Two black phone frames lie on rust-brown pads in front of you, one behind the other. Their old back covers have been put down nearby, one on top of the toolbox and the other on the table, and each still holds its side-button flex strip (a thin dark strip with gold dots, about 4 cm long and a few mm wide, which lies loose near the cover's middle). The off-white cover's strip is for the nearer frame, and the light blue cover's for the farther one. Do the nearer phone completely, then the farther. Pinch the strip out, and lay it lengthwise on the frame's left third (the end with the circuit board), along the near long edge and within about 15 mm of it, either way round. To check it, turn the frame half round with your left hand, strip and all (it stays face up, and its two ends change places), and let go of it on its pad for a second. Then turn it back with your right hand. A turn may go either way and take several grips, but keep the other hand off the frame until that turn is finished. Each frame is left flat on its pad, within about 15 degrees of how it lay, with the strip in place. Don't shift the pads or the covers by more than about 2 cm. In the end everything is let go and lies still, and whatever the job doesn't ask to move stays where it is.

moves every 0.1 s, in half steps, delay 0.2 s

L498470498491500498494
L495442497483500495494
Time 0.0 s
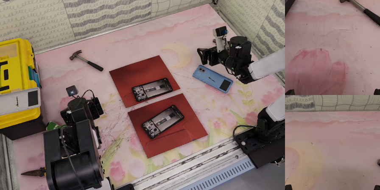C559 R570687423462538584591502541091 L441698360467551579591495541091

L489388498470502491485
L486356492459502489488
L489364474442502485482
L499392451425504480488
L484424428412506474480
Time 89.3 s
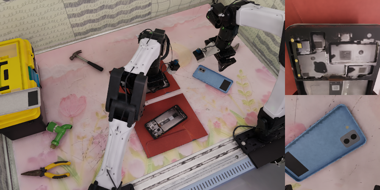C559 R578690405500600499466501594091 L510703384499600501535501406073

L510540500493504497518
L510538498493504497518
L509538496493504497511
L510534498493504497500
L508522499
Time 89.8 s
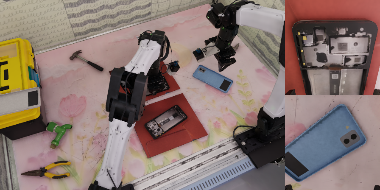C559 R578690405500600499466501594091 L510704385499600501534501406089

L508510499
L506476499
L506450499
L504432497
L499424492
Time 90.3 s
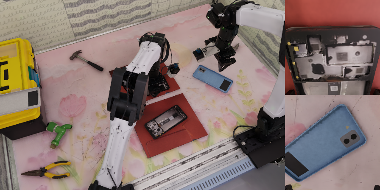C559 R578690405500600499466501594091 L510707385500600499533499406090

L452432460
L405442431493496503500
R476496490 L369446409493496503500
R450494483 L348420431508492500500
R408490469 L350422449520494498500
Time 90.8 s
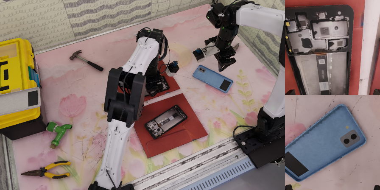C559 R577690404500600499467501594091 L505700378499600492532493405090

R380488460 L355442446518498499500
R367490454498506498500 L360466439513500502500
R367494452498510498500 L357478436511502502500
R373498451497514496500 L357484434511502504500
R375502451497514496500 L357482432511504504500
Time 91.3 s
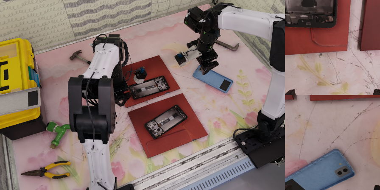C559 R556688398499600500462500592091 L475693363502600494538493408090

R377514452497514496500 L377482444511504504500
R379526452497514496500 L398484454509506506500
R385544453497512494500 L442484472507508507500
R388558456497512494500 L472482483507508507500
R408558465499510496500 L490478492507506505500
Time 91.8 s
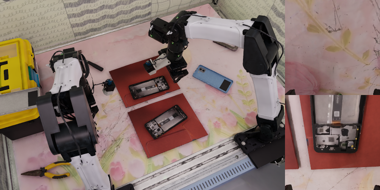C559 R528691389498600500464500593091 L450694351503600495541494409090

R427554471499510496500 L493476493505504505500
R462530485500508498500 L493476493505500505500
R481510496502506500500 L495478493505500505500
L495480493503498506500
R496496503 L497488493
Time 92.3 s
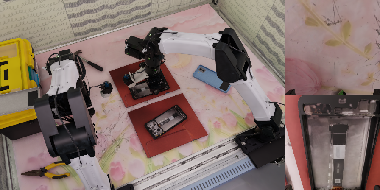C559 R511701383500600498466502594091 L448693350503600497538496407090

R496496501 L497498493
R496496501 L499504492
L501504494
L501504496
L501502496
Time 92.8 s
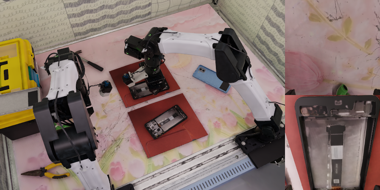C559 R511701383500600499468501595091 L447691350500600499538499407090

hold
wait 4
R499514504
R497526507
R498534509500498500500
R496536511
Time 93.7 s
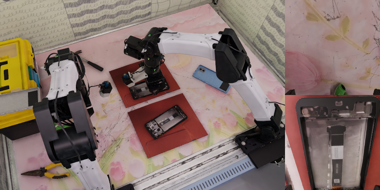C559 R511701383501600499468501595091 L448691349500600498538498408090

R498532509
R503532507
R507530505
R507528505
R505522505
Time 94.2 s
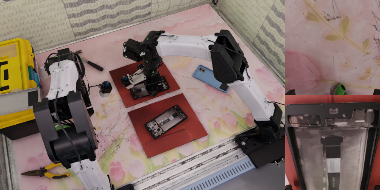C559 R509705383500600499468500595091 L448691349500600498538498408090

R507518505
R507516503
R509516502
R509514502
R509514502
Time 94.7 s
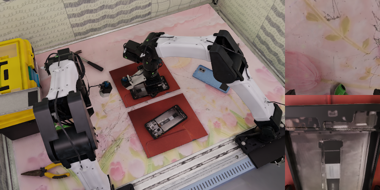C559 R509707384500600500468500595091 L448691349500600498538498408090

R508512500
R508512499
R504508499500498498496
R502504498499500496500
R502504498499500496494
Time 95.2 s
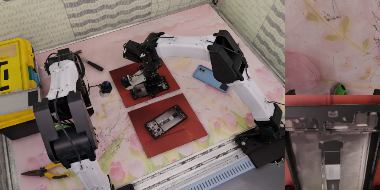C559 R509707384499600500468500595090 L448691349500600498538498408090

R500504500500502498494
R500504502500502498494
R500504502500502498494
R500504502500502498494
R500504502500502498494
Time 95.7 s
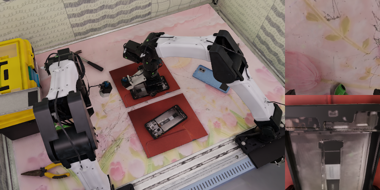C559 R509707384500600500467500595082 L448691349500600498538498408090

R500504502500502498494
R500504500500502498494
R500504500498502498494
R502504500498502500495
R502504500500502500495
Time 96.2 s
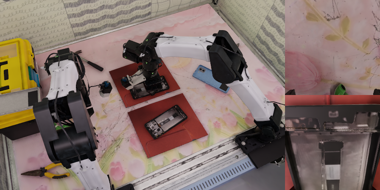C559 R509707384500600500467500595074 L448691349500600498538498408090

R500480498500500500507
R500456498
R500448500
R502440500
R502448502
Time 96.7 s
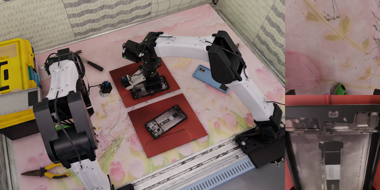C559 R509706384501600499468501595074 L448691349500600498538498408090

R502458502
R500462502501484504500
R498462502501468506500
R497462505501440508500
R497464505501420508500
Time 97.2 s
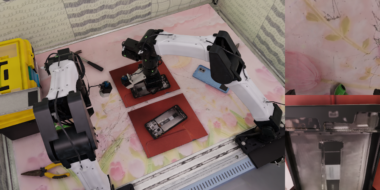C559 R510704383503600498466503594074 L448691349500600498538498408090

R497472505501418508500
R497480505501422508500
R499492504501446508500
R499502504501464508500
R495500505503480507500
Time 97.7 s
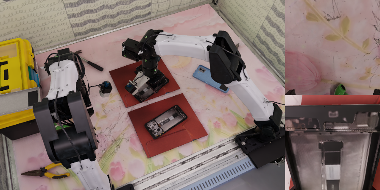C559 R510705383504600497433504574074 L448691349500600498538498408090

R493498505504488509500
R495502505503490507500
R494504503501492506500
R494502503501492506500
R494502503501494506500
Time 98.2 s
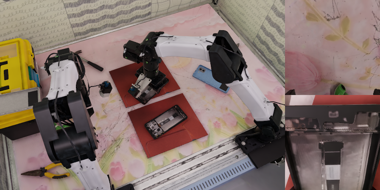C559 R511707384503600498426504568074 L448691349500600498538498408090

R494502503501494506518
R494502503501494506518
R491502506501494506512
R482504512506494509500
R482504514506494509500
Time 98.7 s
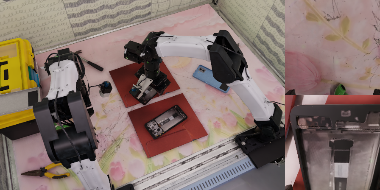C559 R513706382505600496426506567090 L448691349500600498538498408090

R482504514506494509500
R486476511506494509500
R490446510506494509500
R490434510506494509500
R488424510506496509500
R493432507505524507500
R500446502503552504500
R506458499502598502500
R504462499503632504500
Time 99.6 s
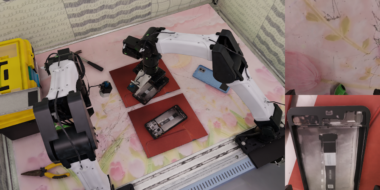C559 R510701384502600498429503570090 L448691349500600498538498408090

R498462502505658503500
R498462502505670505500
R496462503505678505500
R496462503507682505500
R497468505507684505500
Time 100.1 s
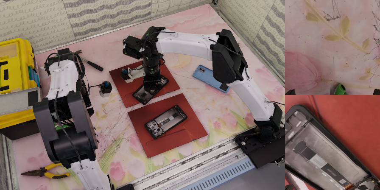C559 R511701383503600498502502600090 L448691349500600498538498408090

R497474505507684505500
R497478505507684505500
R496484503505684505500
R494486503505684505500
R495488505507684507500
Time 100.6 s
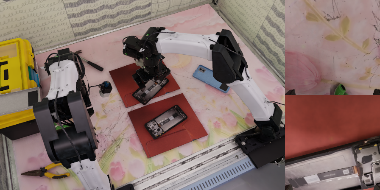C559 R510702384504600499590497544090 L448691349500600498538498408090

R493486505507662507500
R495484505507638507500
R491474508507592507500
R493472507505556507500
R495468507505528507500
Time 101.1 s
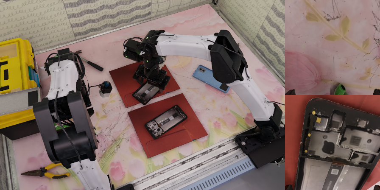C559 R510705384505600498587495451090 L448691349500600498538498408090

R495468507505514507500
R497470507505508507500
R497468507505504505500
R497470507503502506500
R497468507503500506500
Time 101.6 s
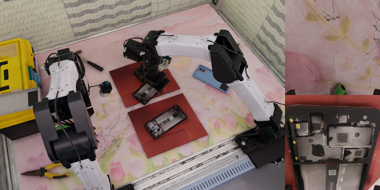C559 R510705384504600498577495436090 L448691349500600498538498408090

R497468507503498506500
R497472505503498506500
R498482502
R500494500
R500504500
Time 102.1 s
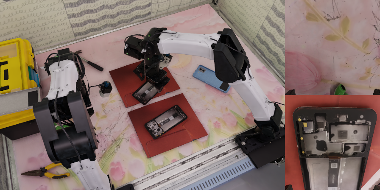C559 R510702385502600499576498435090 L448691349500600498538498408090

R500506500
R500506500
R500506500
R500506500
R500506500
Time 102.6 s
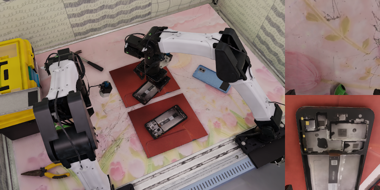C559 R510700385501600500576499435090 L448691349500600498538498408090

R500506500
R500506500
R500506500
R500506500
R500506500
R500506500
R500504500
R500516500500504498500
R500528500502506498500
R500538500500508498500
R504546497499508496500
R506544497499508496500
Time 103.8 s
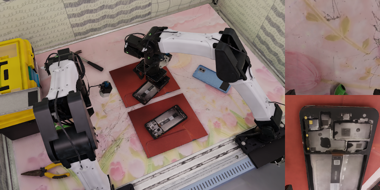C559 R509701385500600500576500436090 L448691349500600498538498408090

R506544497499506496500
R506540497499506496500
R504536497499504496500
R504530497499504494500
R506528497499504494500
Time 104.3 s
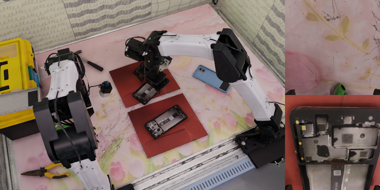C559 R509705385499600501575501434090 L448691349500600498538498408090

R507524497499504494500
R507520497499504494500
R507520497499504494500
R509520496499504494500
R508518499499504494500
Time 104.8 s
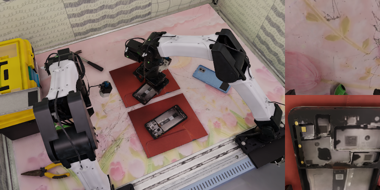C559 R509706385499600501575501434090 L448691349500600498538498408090

R508514499
R507514497
R504510499
R500506500
R500506500499500496495
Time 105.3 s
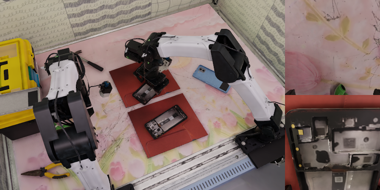C559 R509707385500600501574500433090 L448691349500600498538498408090

R500506500499500496495
R500506500500500498494
R502506500498500498494
R502506500498500498494
R502506498498498498494
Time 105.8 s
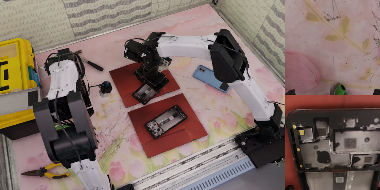C559 R509707386501600501574500433084 L448691349500600498538498408090

R500506498498498498494
R502506498498498498494
R502506498498498498494
R501506496498498498494
R501506496498498498494
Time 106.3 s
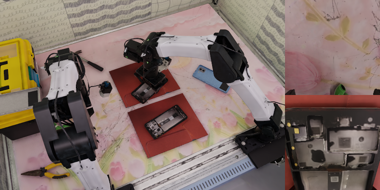C559 R509707386501600501574500433074 L448691349500600498538498408090

R501506496498500498495
R504506497498500498495
R502482498498500498507
R502458498
R501450496
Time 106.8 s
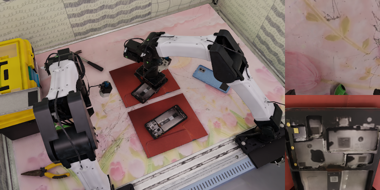C559 R509707386501600501574500433073 L448691349500600498538498408090

R501442496
R500446498
R498454500
R496462503503476506500
R494464503503452507500
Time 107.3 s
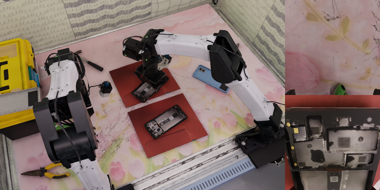C559 R510704385505600498574496433073 L448691349500600498538498408090

R491462504502414510500
R491464506502384510500
R491464506502364510500
R489464506502354510500
R489464506502348510500
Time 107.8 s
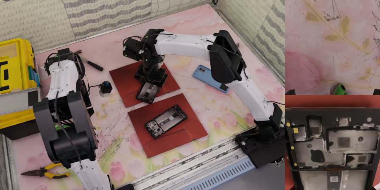C559 R510704385505600498591494459073 L448691349500600498538498408090

R489464506502344510500
R487464507502344510500
R487464507502342510500
R485464507502342512500
R485464509502342512500
